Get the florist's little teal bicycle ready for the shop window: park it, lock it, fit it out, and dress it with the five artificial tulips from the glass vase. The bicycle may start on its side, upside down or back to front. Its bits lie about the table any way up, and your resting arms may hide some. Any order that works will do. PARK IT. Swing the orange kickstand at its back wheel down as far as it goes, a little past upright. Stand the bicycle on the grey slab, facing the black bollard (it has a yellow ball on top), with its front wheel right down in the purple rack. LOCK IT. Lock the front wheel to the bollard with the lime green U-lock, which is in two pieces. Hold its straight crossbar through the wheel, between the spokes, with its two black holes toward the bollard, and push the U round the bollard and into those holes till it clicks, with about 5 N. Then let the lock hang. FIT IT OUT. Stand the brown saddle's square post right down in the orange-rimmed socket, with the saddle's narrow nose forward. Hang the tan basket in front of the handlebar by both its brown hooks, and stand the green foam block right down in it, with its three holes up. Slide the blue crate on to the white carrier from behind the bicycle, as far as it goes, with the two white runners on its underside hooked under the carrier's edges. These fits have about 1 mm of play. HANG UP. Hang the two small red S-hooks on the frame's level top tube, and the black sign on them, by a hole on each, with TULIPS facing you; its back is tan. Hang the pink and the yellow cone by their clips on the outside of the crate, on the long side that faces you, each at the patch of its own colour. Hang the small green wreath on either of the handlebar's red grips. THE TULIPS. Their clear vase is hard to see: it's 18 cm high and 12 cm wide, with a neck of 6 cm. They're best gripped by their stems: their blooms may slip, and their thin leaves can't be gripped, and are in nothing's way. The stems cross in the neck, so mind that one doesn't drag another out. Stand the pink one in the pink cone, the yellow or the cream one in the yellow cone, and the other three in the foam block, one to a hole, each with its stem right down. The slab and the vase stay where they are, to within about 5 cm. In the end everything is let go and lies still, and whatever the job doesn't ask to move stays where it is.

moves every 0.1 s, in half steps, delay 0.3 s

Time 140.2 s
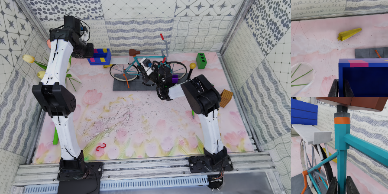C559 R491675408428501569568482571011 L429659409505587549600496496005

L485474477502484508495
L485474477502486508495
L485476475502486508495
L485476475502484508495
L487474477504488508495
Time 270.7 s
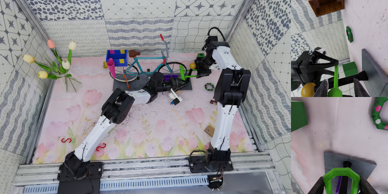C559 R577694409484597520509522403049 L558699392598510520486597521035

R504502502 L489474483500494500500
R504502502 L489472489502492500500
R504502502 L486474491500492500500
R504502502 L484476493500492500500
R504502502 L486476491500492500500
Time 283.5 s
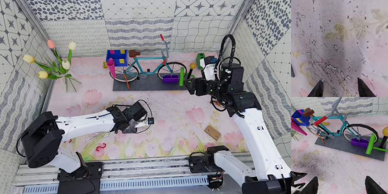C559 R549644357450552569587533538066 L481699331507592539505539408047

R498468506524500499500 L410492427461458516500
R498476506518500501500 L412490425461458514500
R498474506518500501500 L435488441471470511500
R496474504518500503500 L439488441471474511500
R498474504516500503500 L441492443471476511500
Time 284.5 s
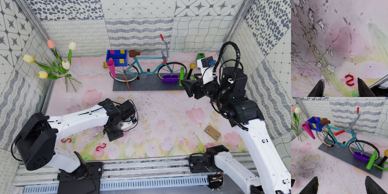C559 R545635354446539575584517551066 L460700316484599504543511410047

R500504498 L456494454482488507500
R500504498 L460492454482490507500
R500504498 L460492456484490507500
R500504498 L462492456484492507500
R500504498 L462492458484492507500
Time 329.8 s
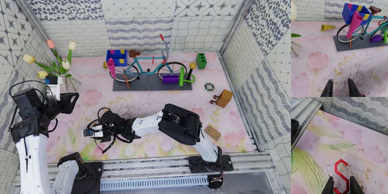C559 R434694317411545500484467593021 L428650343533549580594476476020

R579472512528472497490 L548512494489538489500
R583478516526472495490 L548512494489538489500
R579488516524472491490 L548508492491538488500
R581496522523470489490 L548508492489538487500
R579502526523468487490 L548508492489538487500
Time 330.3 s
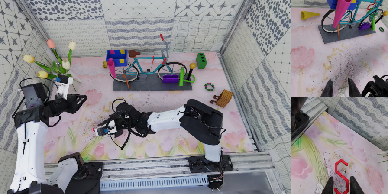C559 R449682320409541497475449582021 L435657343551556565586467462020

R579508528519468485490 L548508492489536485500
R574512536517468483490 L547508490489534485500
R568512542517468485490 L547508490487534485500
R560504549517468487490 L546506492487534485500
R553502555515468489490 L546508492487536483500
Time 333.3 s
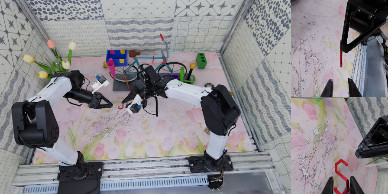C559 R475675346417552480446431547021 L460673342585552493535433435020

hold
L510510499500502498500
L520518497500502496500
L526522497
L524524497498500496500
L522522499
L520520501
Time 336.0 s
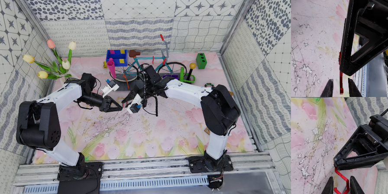C559 R475675346417552481446430547021 L471679341587549491532431435020

L500500500500500500480
L500500500500500500480
L500500500500500500493
hold
hold
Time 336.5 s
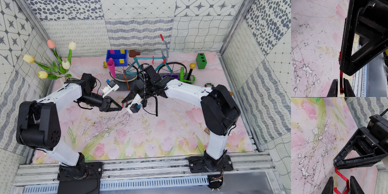C559 R475675346417552481446430547021 L471679341587549491532431435005

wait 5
R500500498500498500517
R500500498500498500517
R500500498500498500515
hold
hold
hold
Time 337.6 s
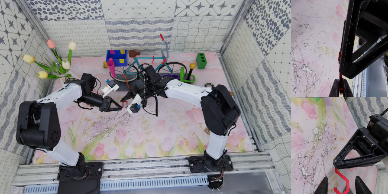C559 R475675346417552481446430547037 L471679341587549491532431435003

R508492500
R516486503
R526480505
R532474506
R546458506
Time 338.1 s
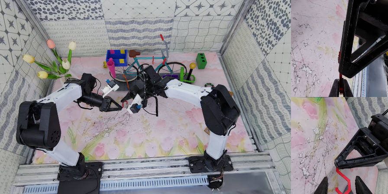C559 R476675346417553481445431547037 L471679341587549491532431435003

R560442507
R548444500
R528450493504496506500
R509464484504496504500
R501474482502496504500
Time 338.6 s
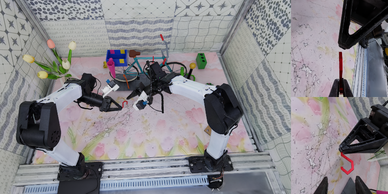C559 R484674350418554481445433549037 L471679341587549491532431435003

R501474484504496504500
R499474486504496504500
R499476488504498504500
R499482490
R498492494
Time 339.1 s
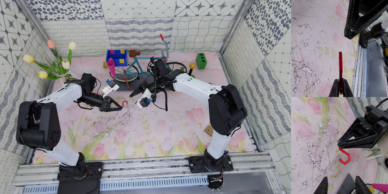C559 R486671351418553482445432549037 L471679341587549491532431435003

hold
R500508500
R500508500
R500508500
R500508500
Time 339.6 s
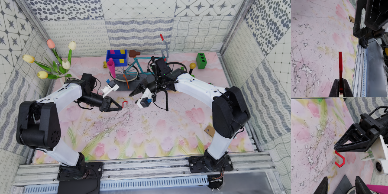C559 R486667349417552482446430547037 L471679341587549491532431435003

R500506500
R500506500
R500504502
R500504500
hold
R516494503490512503500 L505492524512488503497
R534482506482524509500 L510484549522476507497
R548468506477536513500 L515480567532464510497
R551448515477542519500 L518478581537460512497
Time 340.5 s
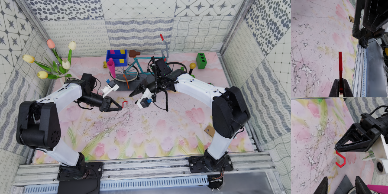C559 R486668349417552482446431548037 L471679341587549491533431435003

R547438522479544521500 L520484587537456512497
R545442522477544521500 L519486593539452512497
R545448522475544521500 L519484595542450510497
R547450520473544521500 L519478595544448510497
R549450523473544521500 L519470599548448508497
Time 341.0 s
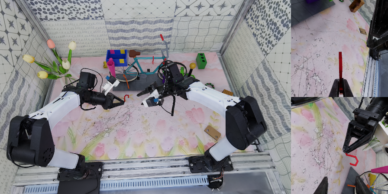C559 R495665348411545493463437568037 L474676348583553515548444433003

R551448525475546519500 L517466599550446509497
R551450525475546519500 L517464599550446507497
R553454527475548517500 L515462597550444507497
R555458527473550517500 L515458597552444505497
R555460529473550515500 L515464597550442505497
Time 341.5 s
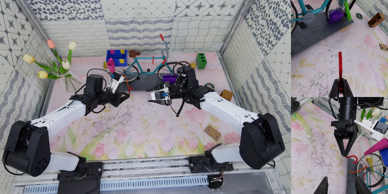C559 R505658348407536510489448585037 L480676358572554544567462437003

R557460529473552515500 L513472597548442504497
R559460529473552515500 L513470595548442504497
R561464529471552515500 L511460597550440503497
R563468527471552515500 L513446599552440501497
R563474525469552514500 L515430603556440497497
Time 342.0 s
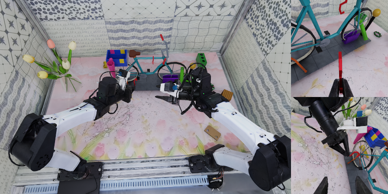C559 R514651349409530529517464592037 L487674369554544571584481449003

R565478523467552514500 L515424603556442497497
R565480523465552514500 L513428601556442497497
R567478523465552512500 L513432597554442499497
R565474523467552512500 L511436593552444501497
R561466523473548513500 L508440583546448500497
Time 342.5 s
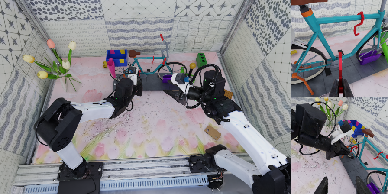C559 R524644351417527548545482588037 L494673384530528591595496470003

R553462521483542511500 L499446564538456498497
R553462519484540509500 L490458538528468497497
R551464519486538509500 L487468517520478495497
R551462519488538507500 L488480507514484495497
R539466516494530506500 L492490506510488497497
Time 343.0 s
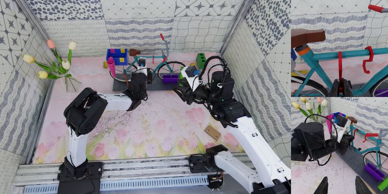C559 R533642352428533561565502576037 L500667400506506600600503494003

R535470514494526504500 L496494506508490496497
R535470514496524504500 L498496506506492496497
R535466514498524504500 L500498504506494496497
R535464514498524504500
R533464514500524504500 L502496500
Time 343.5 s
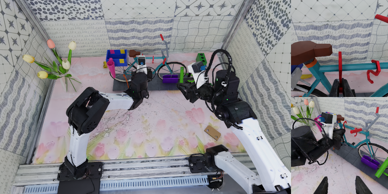C559 R538640353436537567575513565037 L498664402499501600600503501003

R535462514500524502500 L502496500
R529466514502520502500
R525468511504516500500
R519474511506512498500
R517474511508510498500 L502504500
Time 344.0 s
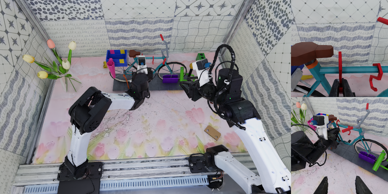C559 R542638353441540570580519556037 L498664402497498600600501503003

R517470513510510499500
R517470513510510499500
R513472511510508499500
R508482506506504498500
R504492504
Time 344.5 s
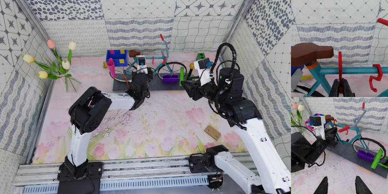C559 R543637354443541572582520553037 L498664402497498600600501503003

R502494502
hold
hold
hold
hold
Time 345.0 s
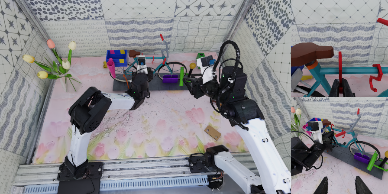C559 R545634355446539575584518551037 L498664402497498600600501503003

hold
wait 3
L502500500498500500497
L504500500
L506500498
L504500498
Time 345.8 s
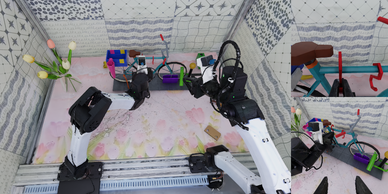C559 R545634355446539575584518552037 L498664402497498600600502503003

L504502498498502500497
L502504500
L502504500
L500504502
L500506504
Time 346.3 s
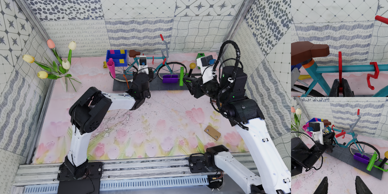C559 R545634355446539575584518552037 L499664402498500600600503502003

L500508504
L500508504
L498506504
L498502506
L498500506
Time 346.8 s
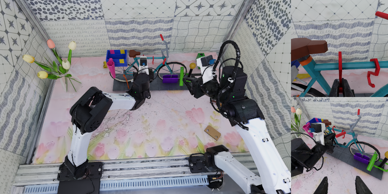C559 R545634355446539575584518552037 L499666402498501600600504502003

L496502506
L496504508
L496506508
L496508508
L496508508
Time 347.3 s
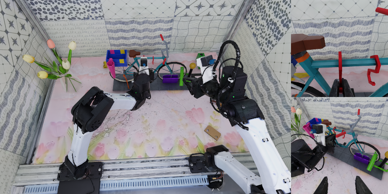C559 R545634355446539574584518552037 L500668402498501600600504502003

L494512504
L494510502
L494504502
L494504502
L494504502
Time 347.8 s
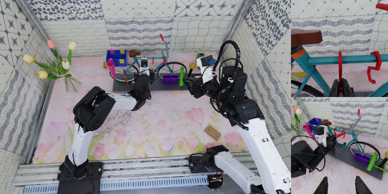C559 R545634355446539574584518552037 L500669403498501600600504502003

L494504502
L494504502
L496504500
L496504500
L496504498
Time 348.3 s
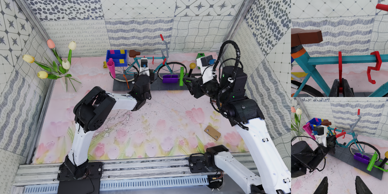C559 R545634355446539574584518552037 L500669403498500600600503502003

L496504500
L496504500
L498504500
L498504498
hold
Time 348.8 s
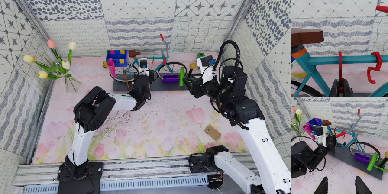C559 R545634355446539574584518552037 L500669403499499600600502501003

hold
L498502500498498500519
L498502500498498500519
L498502500498498500515
hold
hold
